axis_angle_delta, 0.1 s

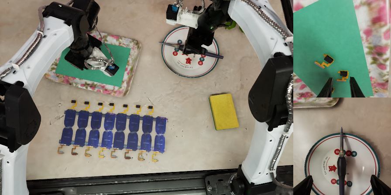R 452 -212 95, 10 32 -94, 93 -36 -2, 92. L 426 109 41, 1 -1 -100, -78 62 -1, 31. Camera 92 -29 750, 27 -4 -96, -11 -99 2

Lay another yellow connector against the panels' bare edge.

right position: 0.0 0.0 0.0; rotation: -0.07 -0.60 0.80 0.1
left position: -0.2 0.8 -1.3; rotation: 0.75 0.66 0.00 1.4; gripper: 3.2
